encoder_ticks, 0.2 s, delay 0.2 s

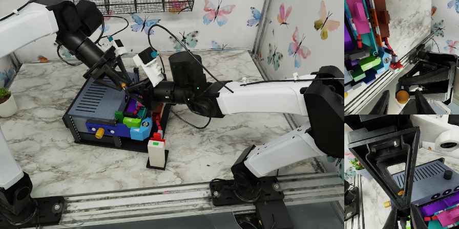R joints 46 64 32 16 -17 7, 224 -4 236, 44 87 -24, 85 -49 -21, 19. L joints -32 100 98 -75 42 -19, 238 18 251, -24 -64 -73, -23 -69 68, 38. Camera -307 -70 685, 69 -6 -72, -10 -100 -1
2569,2778,2417,2233,1859,2133,19,1679,3190,3163,1189,2529,1828,38

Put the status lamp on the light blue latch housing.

2569,2778,2417,2233,1859,2133,0,1672,3185,3151,1203,2528,1820,32
